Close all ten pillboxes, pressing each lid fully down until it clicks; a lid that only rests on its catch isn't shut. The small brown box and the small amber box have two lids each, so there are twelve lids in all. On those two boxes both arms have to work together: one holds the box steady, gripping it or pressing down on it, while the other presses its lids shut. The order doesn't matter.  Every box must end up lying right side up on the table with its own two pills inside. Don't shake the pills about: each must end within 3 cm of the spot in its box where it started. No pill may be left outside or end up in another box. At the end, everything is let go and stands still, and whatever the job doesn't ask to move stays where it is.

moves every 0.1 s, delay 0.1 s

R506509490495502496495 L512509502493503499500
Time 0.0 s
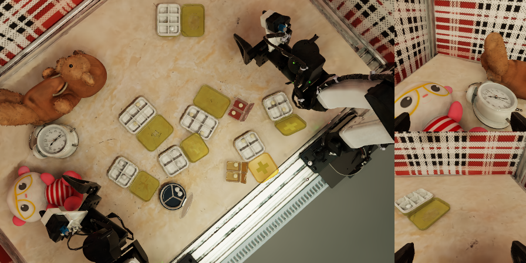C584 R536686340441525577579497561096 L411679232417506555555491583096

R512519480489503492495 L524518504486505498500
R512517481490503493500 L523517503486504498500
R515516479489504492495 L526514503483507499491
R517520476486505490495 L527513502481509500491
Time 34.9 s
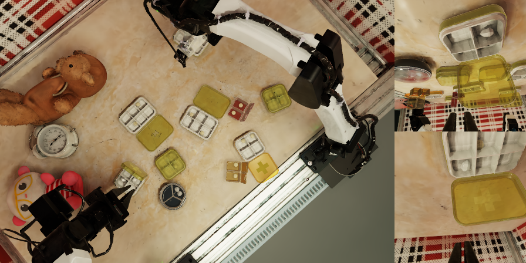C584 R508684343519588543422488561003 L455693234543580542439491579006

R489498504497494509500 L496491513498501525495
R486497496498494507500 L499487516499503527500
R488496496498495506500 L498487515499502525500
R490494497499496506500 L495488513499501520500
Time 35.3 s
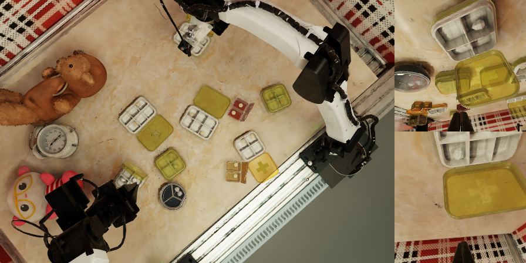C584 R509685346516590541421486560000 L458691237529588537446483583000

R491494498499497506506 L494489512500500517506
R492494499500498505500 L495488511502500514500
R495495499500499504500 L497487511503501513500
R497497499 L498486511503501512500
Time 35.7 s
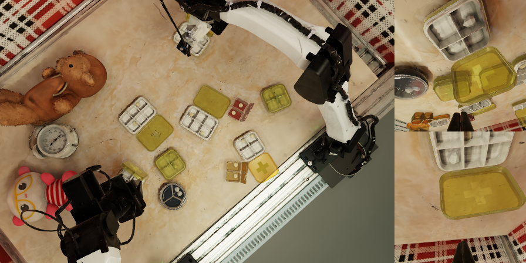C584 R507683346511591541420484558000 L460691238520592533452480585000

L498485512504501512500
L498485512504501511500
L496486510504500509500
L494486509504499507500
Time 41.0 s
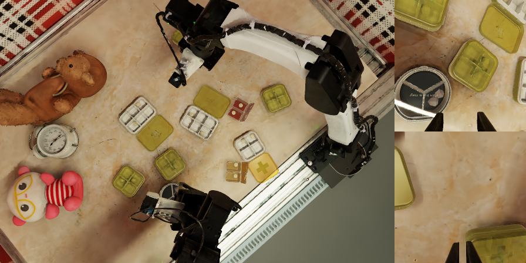C584 R498697320485599502420486558009 L487694234468581549535462586033

R501494481492498505505 L527502497505517517506
R500494483492497505505 L527502498505517518508
R500494484492497505500 L528502498505518518505
R500494486492497504500 L530501499506520518508
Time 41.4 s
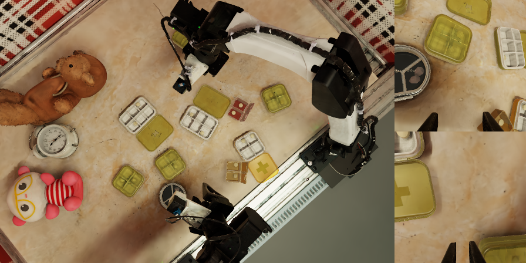C584 R499697315483598495419489558016 L500694234471574561557462573043

R501494487492496504500 L530499500506520518506
R501494490494497503500 L518499502505514515500
R502495491493497503505 L514499503505514515506
R503495491492497502505 L515498504505516515506
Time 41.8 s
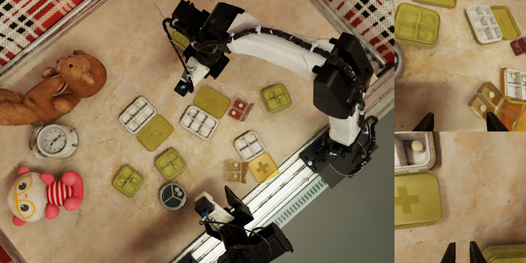C584 R499697312481598489418490556017 L511693233476567570575467558051

R503495492493497502500 L510500503504513513500
R503495493493497502500 L509502501504516515505
R503496495493497502500 L506504501505517517505
R503496495492497502500 L505504500506520518508
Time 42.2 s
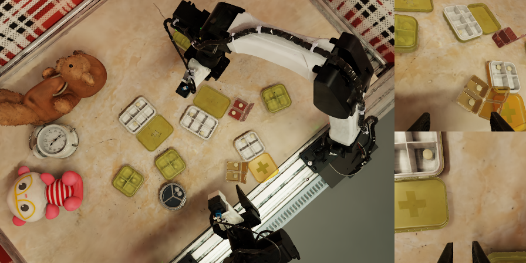C584 R500696310480597484417492554021 L517692234482562576585471544058

R503496495491497502500 L506501500507522517506
R502497494490497502500 L507497502508523517500
R501497494490497503500 L509494503509523516500
R500499494492498502500 L508495504507517513500
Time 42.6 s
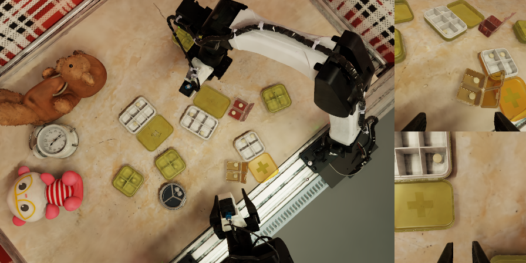C584 R501695309479595478415494553021 L519693233491557582596482523064

R500501494491498501500 L507496503507517513500
R500501494491497501500 L506498502507518514500
R501502495491497501500 L503502499505515513500
R501504496491498501500 L502504498503512510500
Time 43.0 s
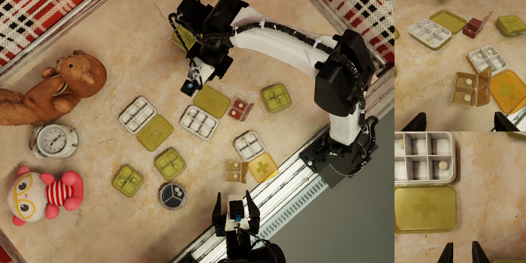C584 R501694308478594474414494551021 L521692233498551586600492506064

R502506496491499500500 L503503499502508506500
R501506496492499499500 L502504498501506504500
R501506496493499499500 L502503499500504502500
R500505497494499499500 L502504499500503502500
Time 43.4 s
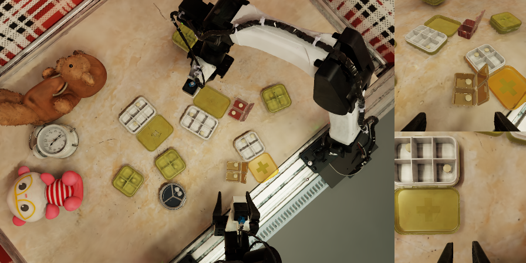C584 R502694307477593470414495550021 L522692233501549587600498500064

R500505498495500500500 L501504498
R500505499495500499500 L500504498
R500505499495500499500 L500504498
R500505499496500499500 L500503499
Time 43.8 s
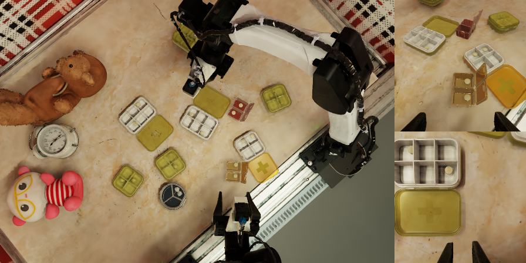C584 R501694307478592468413496550021 L522693233502549587600499498064

R501502499
hold
hold
hold
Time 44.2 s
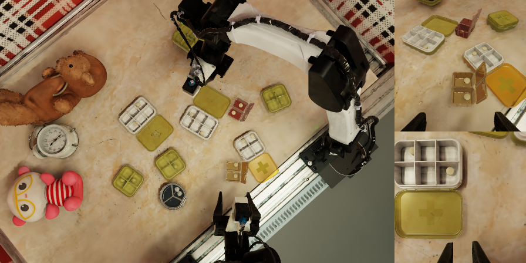C584 R502695307478591465413499550021 L522693233503549587600499497064

hold
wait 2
R496512496494500505500
R493524491488499510500
R490532488483499514500
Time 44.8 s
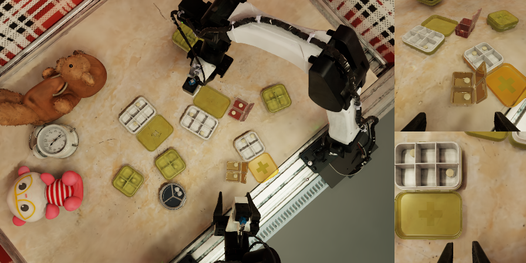C584 R501696307476590462413498550021 L522693233503549587600499497064

R487535487481498516500
R488528490486499513500
R491522492490499510500
R496515494495499505500
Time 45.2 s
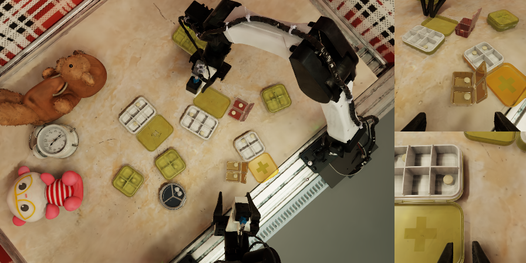C584 R500707305468579448414499550021 L522693233503549587600500497064

R499512495497500502500
R501509497499500501495
R502510497499500500495
R502510497500500499492
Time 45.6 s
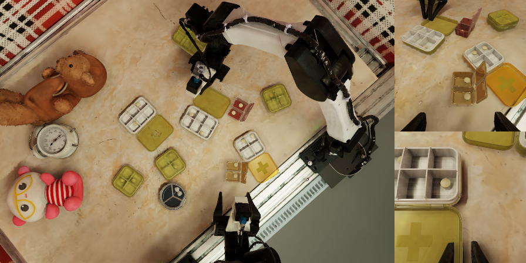C584 R499708304466576445414497550018 L522693233503549587600500497064

R502509498500500499493
R502509498500500499494
R502510498500500499495
R502509499500500499495
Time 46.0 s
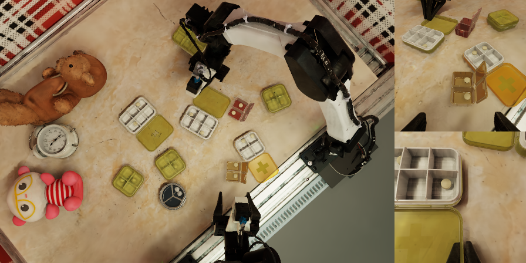C584 R499708304465575444414497551006 L522693233503549587600500497064

R502509500
R503508501
R503508501
R503508500502499498500
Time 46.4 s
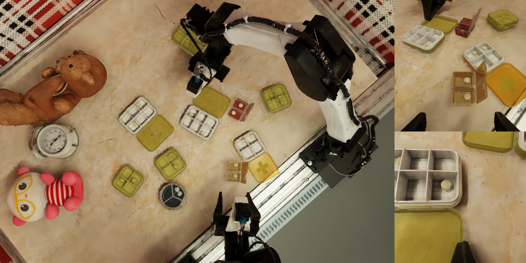C584 R499708303464574444414497551002 L522693233503549587600500497064

R505502500502499497500
R507495500502499495500
R508495503507500492500
R509494505511499489500
R510492507517498486500
R511488508522497484500
R510485508526495483500
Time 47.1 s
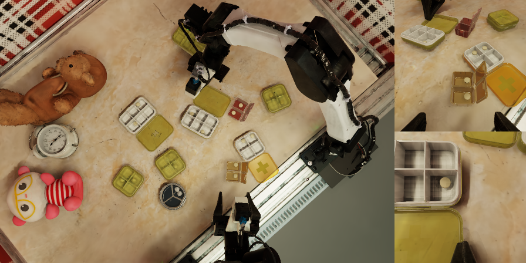C584 R499708304468579448413498550002 L522693233503549587600500497064

R510483508528494482500
R509483509528493483500
R509482509528493484500
R508481510528492485500
